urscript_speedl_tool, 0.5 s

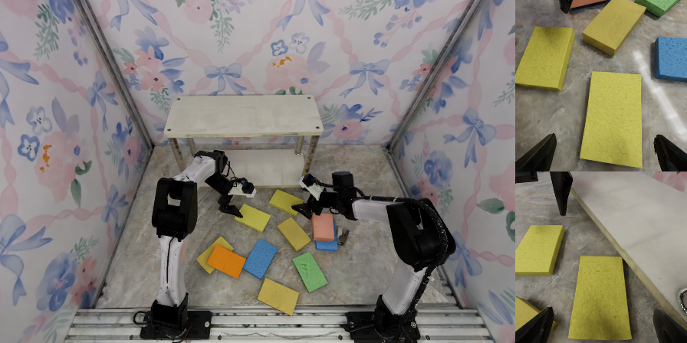R 165 800 520, -76 51 41, 47 0 88, 92. L -45 803 492, 66 72 -23, -36 3 -93, 92. Camera 872, 0 78 63, 100 0 0

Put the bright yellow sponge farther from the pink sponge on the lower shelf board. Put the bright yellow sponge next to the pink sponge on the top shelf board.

speedl(in_tool([0.000, -0.001, -0.001, 0.00, 0.00, 0.00]), a=5) # right
rq_move(0) # right
speedl(in_tool([0.001, -0.017, -0.002, 0.03, 0.00, 0.03]), a=5) # left
rq_move(0) # left
